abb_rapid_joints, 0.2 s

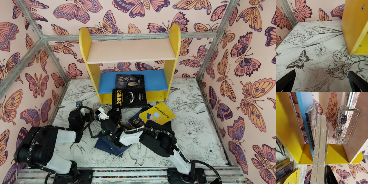R joints 68 124 73 56 82 -95, 331 62 194, 97 -25 0, 0 -1 100, 14. L joints -4 89 19 47 -11 2, 378 314 82, 92 14 -38, 12 -99 -9, 94. Camera -130 -55 882, 64 0 -77, -1 -100 -1
T_ROB_R: MoveAbsJ [67.8,123.9,73.2,56.5,82.0,-95.3], vmax, fine, tool0;
T_ROB_R: g_MoveTo 13.8;
T_ROB_L: MoveAbsJ [-3.5,89.4,19.4,47.5,-11.3,1.6], vmax, fine, tool0;
T_ROB_L: g_MoveTo 93.6;

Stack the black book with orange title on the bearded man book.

T_ROB_R: MoveAbsJ [66.3,125.0,74.7,55.3,79.9,-95.0], vmax, fine, tool0;
T_ROB_R: g_MoveTo 0.0;
